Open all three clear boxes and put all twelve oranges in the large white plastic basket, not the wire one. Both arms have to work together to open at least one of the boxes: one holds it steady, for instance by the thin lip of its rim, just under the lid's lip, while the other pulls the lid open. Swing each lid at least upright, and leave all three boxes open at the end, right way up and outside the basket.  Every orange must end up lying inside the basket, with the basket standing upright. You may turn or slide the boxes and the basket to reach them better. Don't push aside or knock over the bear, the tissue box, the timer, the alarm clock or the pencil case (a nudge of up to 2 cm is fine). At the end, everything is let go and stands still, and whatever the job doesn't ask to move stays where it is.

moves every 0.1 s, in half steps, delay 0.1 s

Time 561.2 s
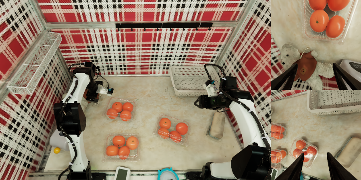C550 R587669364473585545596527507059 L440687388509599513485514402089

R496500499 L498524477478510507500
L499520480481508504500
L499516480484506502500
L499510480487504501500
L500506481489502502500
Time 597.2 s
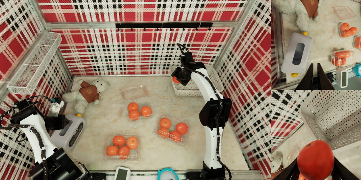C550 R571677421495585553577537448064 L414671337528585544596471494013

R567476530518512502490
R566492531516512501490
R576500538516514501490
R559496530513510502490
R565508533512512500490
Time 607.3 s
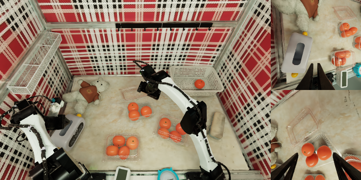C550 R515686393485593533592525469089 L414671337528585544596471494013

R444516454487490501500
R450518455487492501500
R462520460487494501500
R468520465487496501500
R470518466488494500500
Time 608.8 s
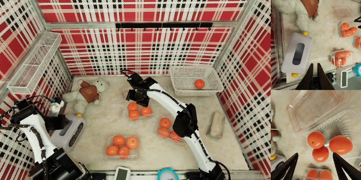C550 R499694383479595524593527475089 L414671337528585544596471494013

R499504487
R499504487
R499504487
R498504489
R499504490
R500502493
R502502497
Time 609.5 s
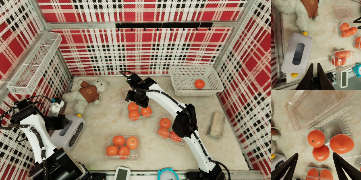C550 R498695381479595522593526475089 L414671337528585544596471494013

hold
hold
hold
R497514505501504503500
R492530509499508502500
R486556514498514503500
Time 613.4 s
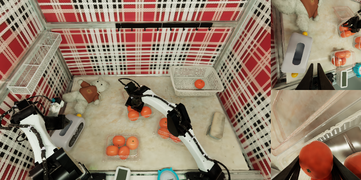C550 R494715386480595522590527466066 L414671337528585544596471494012

R514364483
R540346498511498502490
R570358506514498500490
R598392512513496492490
R609408527515496488490
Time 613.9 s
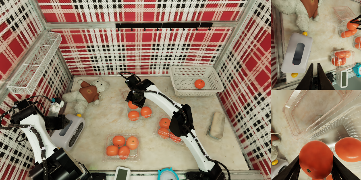C550 R497698384479595523590528468066 L414671337528585544596471494012

R612424538516496487490
R587444528513496487490
R581446522512494489490
R584440522514492490490
R594432524515492488490
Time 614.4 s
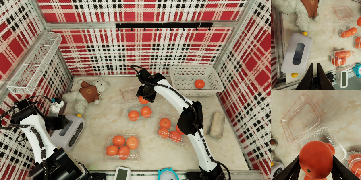C550 R514692389486596525593521470066 L414671337528585544596471494012

R578428523517494492490
R582426528518496490490
R586430526518494490490
R594432528517494489490
R579436521515496491490
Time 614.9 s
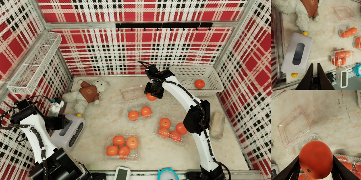C550 R528687394490595529595518474066 L414671337528585544596471494012

R582432525518498490490
R583432523518496490490
R593430526519496489490
R577434522517498492490
R583436526518500490490
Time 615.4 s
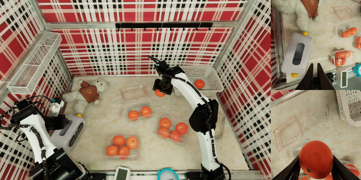C550 R540683399495594533596514475066 L414671337528585544596471494012

R585436527519498489490
R593434530519498489490
R579434526520500492490
R581432527521500490490
R582432528522500488490
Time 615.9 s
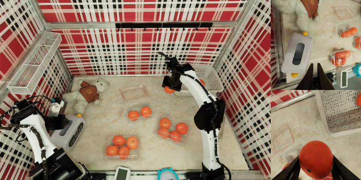C550 R556680404501593536596509474066 L414671337528585544596471494012

R593432533520500487490
R578434527521500490490
R584434529522502488490
R586440530520500487490
R593440533520502484490
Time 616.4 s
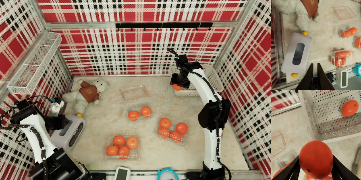C550 R568678408506592538596505474066 L414671337528585544596471494012

R577442529520502487490
R582448532519502486490
R583460533517502485490
R594464538515502484490
R582470535514502486490
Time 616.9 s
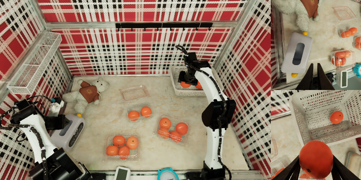C550 R583675412513590543596499472066 L414671337528585544596471494012

R584482536513502484490
R582494535511500483490
R591500541511500483490
R577498536510502485490
R581504537510502485490
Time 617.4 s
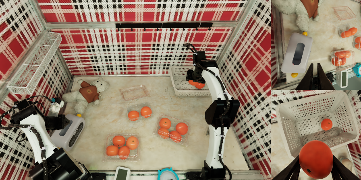C550 R598677417520588544595493471066 L414671337528585544596471494012

R580506538511500483490
R588506544512500482490
R575502535513502484490
R578514535508502484490
R576520533508500484490
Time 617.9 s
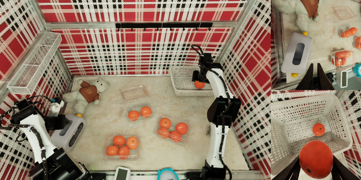C550 R610682421526585545595487470066 L414671337528585544596471494012

R582530535505500484490
R572522529506500487490
R571530523503500488490
R568530524506500487490
R570540525503500488490
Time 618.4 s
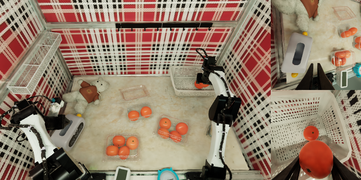C550 R621690425530584544594482471066 L414671337528585544596471494012

R562538519502500489490
R556542510498500492490
R548532508500500493490
R541524508500500493490
R537526505
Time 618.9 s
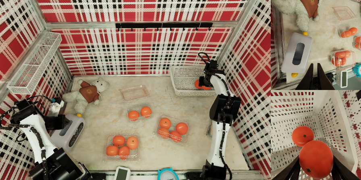C550 R628700426532585542594479472066 L414671337528585544596471494012

R535528501498500496490
R532518502
R529512503
R527510503502502497490
R522510503501502498490
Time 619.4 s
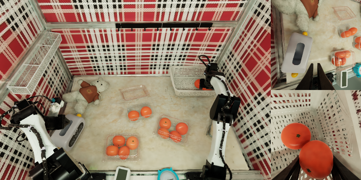C550 R631705426532586539594478473066 L414671337528585544596471494012

R523514501498502499490
R524516499
R524506499
R523500498
R523500498
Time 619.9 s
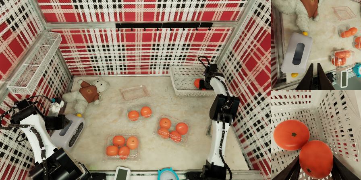C550 R631707426532587538594477474066 L414671337528585544596471494012

R521500497
R521500497
R521500497
R518500498
R513500499
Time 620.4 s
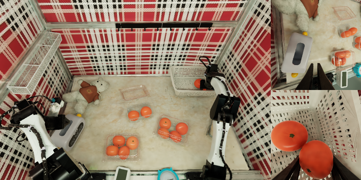C550 R633707426533586538593477473066 L414671337528585544596471494012

hold
hold
R496502502
R496502502
R496502502
R496500502
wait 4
R498500499500500500519
R498500499500500500519
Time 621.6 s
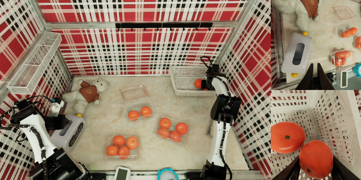C550 R634707426533586538593477472068 L414671338528585544596471494012

R498500499500500500516
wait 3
R497484493
R492468490
R484440495506500499500
R477414499511500498500
R445382504514498500500
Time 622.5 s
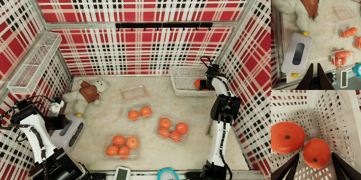C550 R634707425533587538593477472083 L414671338528585544596471494012

R414352510521498502500
R427360512522498500507
R426372504521498502507
R433394489513502506500
R426410482507502507500
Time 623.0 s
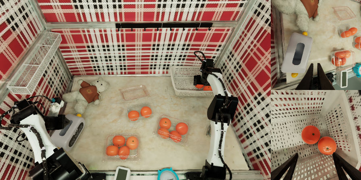C550 R619695427529586543595481475089 L414671338528585544596471494012

R447424482506502506500
R433424478504500508500
R425420472503498509500
R417412467505498511500
R431410474508498510500
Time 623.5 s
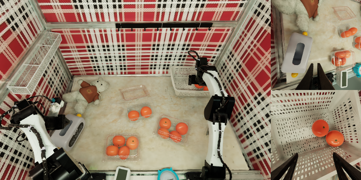C550 R608694423525589538596483476089 L414671338528585544596471494012

R430410468508498510500
R430418464505500511500
R423422457502500511500
R434428461503498509500
R431428459502498508500
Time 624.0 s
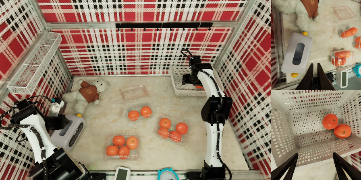C550 R592688417519592535597488479089 L414671338528585544596471494012

R432428455502498508500
R424430448501498510500
R438432456503498509500
R434440454501496510500
R435452450497498508500
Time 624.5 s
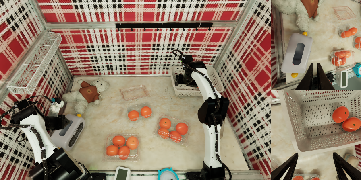C550 R581684412514594532598491481089 L414671338528585544596471494012

R425462443494496508500
R437462451497496508500
R435464450496496509500
R435464450496498509500
R428468445494498508500
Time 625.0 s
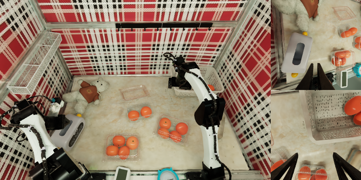C550 R567685405509596526599494485089 L414671338528585544596471494012

R438468452496496507500
R437472451494496508500
R438476449494498508500
R430482447493498507500
R443480453496498507500
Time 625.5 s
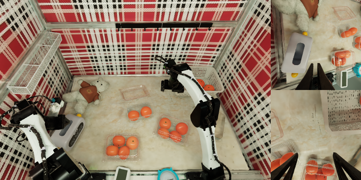C550 R553687398505598521599497488089 L414671338528585544596471494012

R438480452494496508500
R438486452494498508500
R430486449494498508500
R442486454496498507500
R440486453496498509500
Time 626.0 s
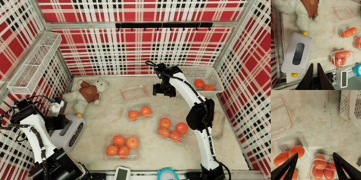C550 R541688392501598517600500491089 L414671338528585544596471494012

R438490452496500509500
R432490450495500511500
R439480462500498512500
R444480465500498512500
R455484470499500509500
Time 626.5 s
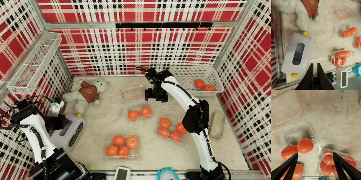C550 R527691383496599512600505494090 L414671338528585544596471494012

R460486474500502507500
R460490474500500507500
R465490477498500506500
R473492480
R483490486
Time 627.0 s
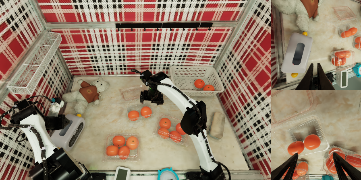C550 R521691380493599511600507493090 L414671338528585544596471494012

R485494490
R485498490497500501500
R483504489
R482506488496498499500
R484504487494498498500
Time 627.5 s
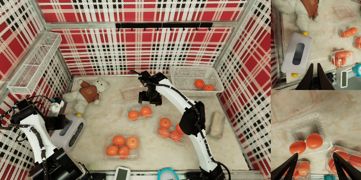C550 R519692379493599510599508493090 L414671338528585544596471494012

R488498490
R493492488
R499490487
R499488487
R498488489
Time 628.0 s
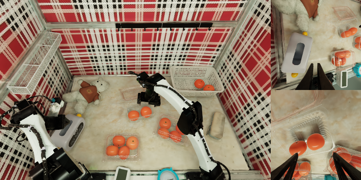C550 R517694378493599508599507493090 L414671338528585544596471494012

R497488491
R497488491
R499492494
R501496496
hold
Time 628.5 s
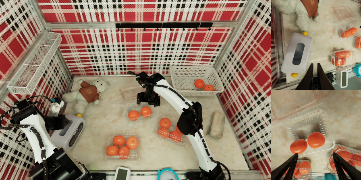C550 R517693377493600507600507493090 L414671338528585544596471494012

hold
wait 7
R499512502
R497524501
R494550501
R492560502
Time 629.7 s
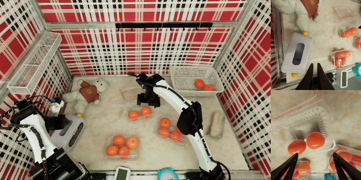C550 R517697377495600505600506493090 L414671338528585544596471494012

R488538507507500504500
R484524513509500508500
R482516517512500510500
R487512513509500508500
R490514508508500506500
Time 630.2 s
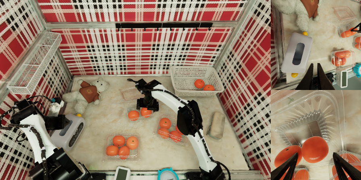C550 R517709376496600504600505493090 L414671338528585544596471494012

R488508511508500506500
R490514508505500503500
R491510506
R495510504
R496516502
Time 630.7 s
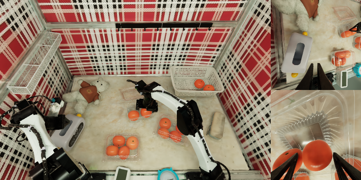C550 R515710377493600507599507493090 L414671338528585544596471494012

R497522501
R497526501
R498528499
R499526497
R501524496
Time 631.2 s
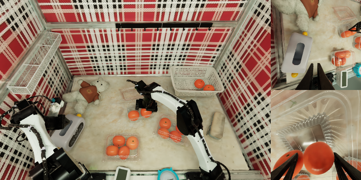C550 R515711378493599508599508493090 L414671338528585544596471494012

R501522496
R502520497
R502520497
R502520497
R502516497498500499460
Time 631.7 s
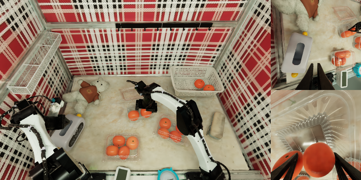C550 R515712378493599508599508493090 L414671338528585544596471494012

R501514498498500499460
R501510498498500499470
R501506498498500499477
R501506498498500499477
R501506498498500499477
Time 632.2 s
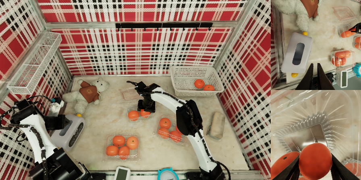C550 R515713378493599508599508493064 L414671338528585544596471494012

R501506498
R501504498
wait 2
R501478498
R502456497
R503412495
R504374493
R525360509511504505490
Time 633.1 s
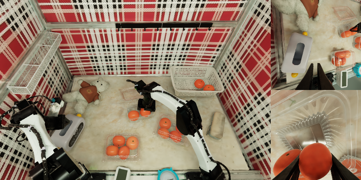C550 R514705379492599508599508493064 L414671338528585544596471494012

R551368521516508505490
R577400529515514503490
R588404548521516504490
R591402562527518503490
R567416547524512504490
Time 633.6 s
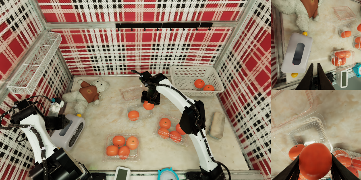C550 R522694383492599512599510487064 L414671338528585544596471494012

R561424545525508502490
R563424549527508503490
R575418557529510503490
R563420549528508504490
R568418552531508504490
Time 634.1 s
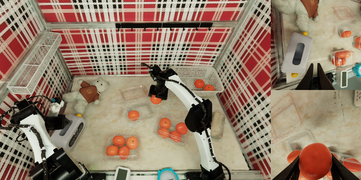C550 R533689390493598519597511480064 L414671338528585544596471494012

R568418552531508504490
R575414557533508505490
R560420547531506504490
R568418550534508503490
R567416551535506501490
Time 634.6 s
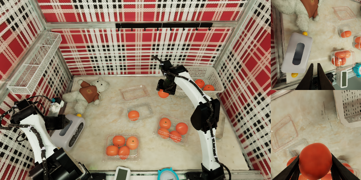C550 R546684399494596529595514474064 L414671338528585544596471494012

R576412560538508504490
R563416549534506503490
R568418552535508501490
R569420555536506500490
R576418562539508499490
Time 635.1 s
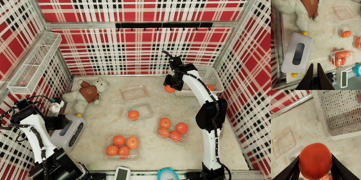C550 R556681406494593537594518471064 L414671338528585544596471494012

R563422549534506499490
R566430556534506499490
R565440562534506499490
R572446572536508500490
R560452559532506499490
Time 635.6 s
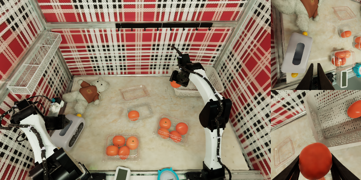C550 R568678416497587549592521468064 L414671338528585544596471494012

R559470563529506500490
R553490569526506500490
R558502579526506500490
R546502564522504500490
R551500567522506500490
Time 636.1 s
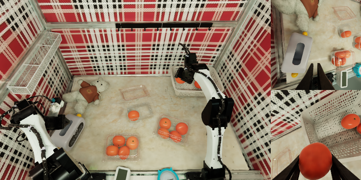C550 R578682426500583556590524465064 L414671338528585544596471494012

R552490570527506503490
R557490581529508503490
R550482569528506502490
R553484569528506502490
R552484570529506503490
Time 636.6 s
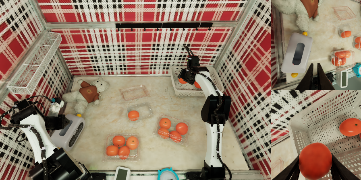C550 R586690433501581558588526461064 L414671338528585544596471494012

R558490579532506502490
R550482566528506502490
R550492562528506502490
R549494564528506502490
R550498569531506501490
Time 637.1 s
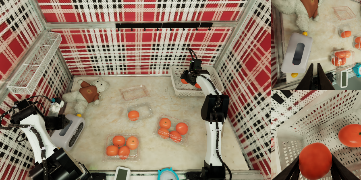C550 R594699442503577563586530459064 L414671338528585544596471494012

R545494559528506502490
R541496551525506502490
R531486547524504499490
R527486546524504499490
R526490541522504500490
